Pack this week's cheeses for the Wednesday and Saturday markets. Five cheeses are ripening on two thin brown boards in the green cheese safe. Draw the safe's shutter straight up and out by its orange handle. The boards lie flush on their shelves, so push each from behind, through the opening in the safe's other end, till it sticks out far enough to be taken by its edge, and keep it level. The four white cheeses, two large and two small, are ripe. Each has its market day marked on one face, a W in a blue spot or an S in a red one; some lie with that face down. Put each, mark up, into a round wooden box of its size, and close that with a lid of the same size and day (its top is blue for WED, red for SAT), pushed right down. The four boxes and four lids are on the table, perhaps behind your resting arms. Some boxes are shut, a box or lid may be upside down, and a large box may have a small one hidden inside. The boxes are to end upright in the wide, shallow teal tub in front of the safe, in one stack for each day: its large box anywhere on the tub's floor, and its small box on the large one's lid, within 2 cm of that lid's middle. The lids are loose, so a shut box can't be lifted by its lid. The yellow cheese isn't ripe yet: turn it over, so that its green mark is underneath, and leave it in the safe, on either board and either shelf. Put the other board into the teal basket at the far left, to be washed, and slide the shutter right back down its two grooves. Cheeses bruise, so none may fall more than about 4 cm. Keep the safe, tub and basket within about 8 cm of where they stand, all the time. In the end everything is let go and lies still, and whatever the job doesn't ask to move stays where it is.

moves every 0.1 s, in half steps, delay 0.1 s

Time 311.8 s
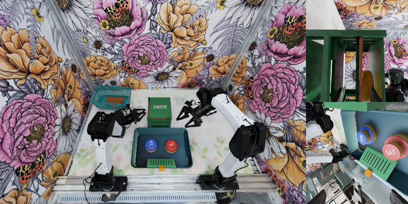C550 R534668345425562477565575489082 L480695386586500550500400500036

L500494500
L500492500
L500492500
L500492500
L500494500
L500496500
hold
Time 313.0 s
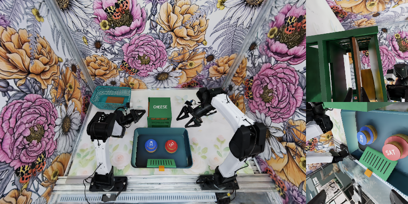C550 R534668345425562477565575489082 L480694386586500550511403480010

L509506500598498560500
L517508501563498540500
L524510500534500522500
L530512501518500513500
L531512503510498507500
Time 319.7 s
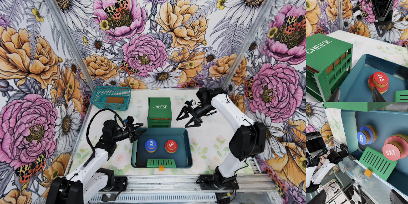C550 R534668345425562477565575489082 L483674341590517540542493409041

L514592431502504540500
L509590442497502536500
L507588442502502538500
L508592440505502542500
L503588449499502537500
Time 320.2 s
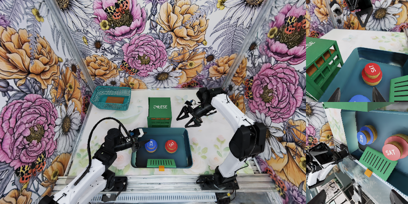C550 R534668345425562477565575489082 L488677328589523538536513408041

L501588450504502539500
L501592450511500544500
L509598432515506549500
L507596431522504549500
L501594445528500550500
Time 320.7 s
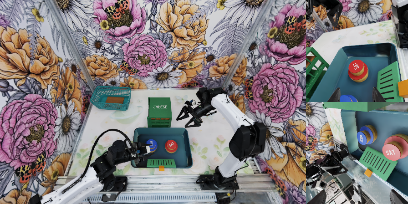C550 R534668345425562477565575489082 L494680312591528532522533408041

L497596457530496551500
L488588483523488546500
L485578493524486539500
L485576500523488537500
L489576491523492537500
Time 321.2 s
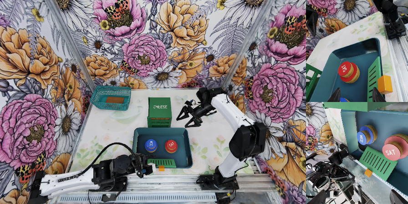C550 R534668345425562477565575489082 L498685300589533531511551415041

L490568493522494534500
L488556501518492528500
L489550506515492524500
L489548504514494522500
L492550499515496524500
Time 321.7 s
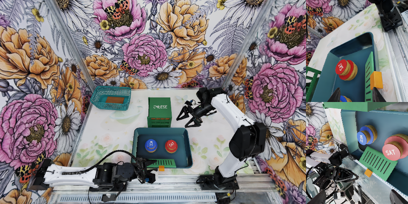C550 R534668345425562477565575489082 L499688297587537534506560420041

L491550496515498524500
L491550496516498523500
L490546502514496522500
L489546506511496520500
L487546509509494519500
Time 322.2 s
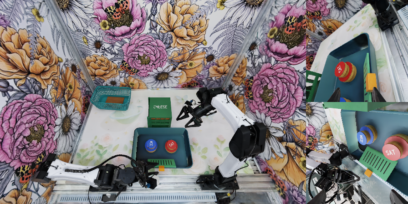C550 R534668345425562477565575489082 L500689294586537535503565424041

L487544509507494519500
L485546509507496519500
L485548509506496520500
L486540507505498518500
L491526505503498512500
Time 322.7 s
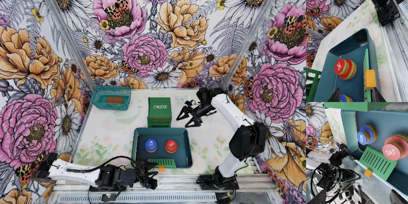C550 R534668345425562477565575489082 L499692294584539537502567426041

L492518503500500509500
L495514502499500506500
L496508500
L498504499
hold
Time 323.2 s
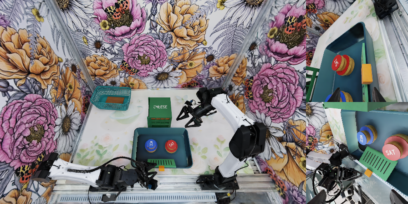C550 R534668345425562477565575489082 L498695295582543538499568426041

hold
hold
hold
hold
hold
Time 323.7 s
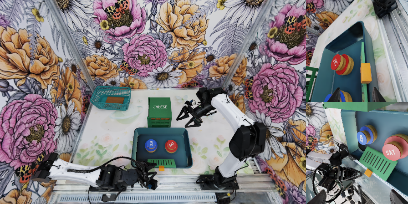C550 R534668345425562477565575489082 L498695295582543537498567426041

L505510498
L509522500
L513530499
L518528499
L518506499498500490500
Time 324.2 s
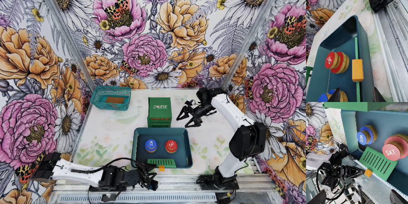C550 R534668345425562477565575489082 L498701295580547537495567426041

L518486499498500486500
L527482503498500486500
L532488508499500487500
L535494509500500489500
L529492504500502491500
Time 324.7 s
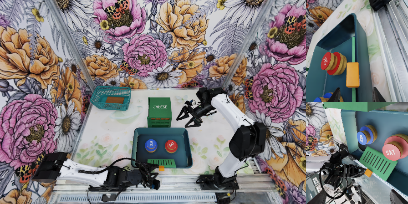C550 R534668345425562477565575489082 L501704296580547538496567426041

L528484502499502487500
L529478504500502485500
L528486506500502489500
L526488505500502491500
L529484504500502489500
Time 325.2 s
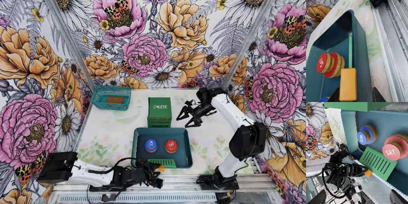C550 R534668345425562477565575489082 L503707297579548538495567426041

L528480502501502487500
L524478500501502487500
L522472499501502487500
L518474499500500489500
L515478500500500491500
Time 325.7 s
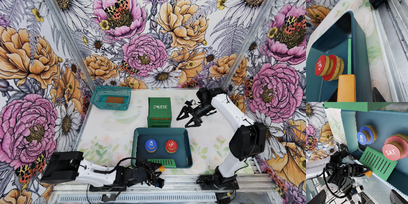C550 R534668345425562477565575489082 L505708298580547537495566425041

L515478500500500491500
L515480500501500492500
L511486500501500494500
L506492501
hold
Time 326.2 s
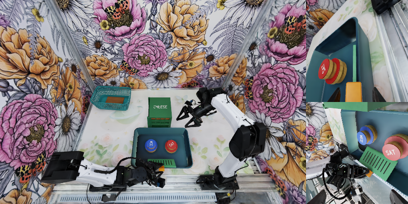C550 R534668345425562477565575489082 L507705298582544537498567426041

hold
hold
hold
hold
L497502501500500500465
L497502501500500500465
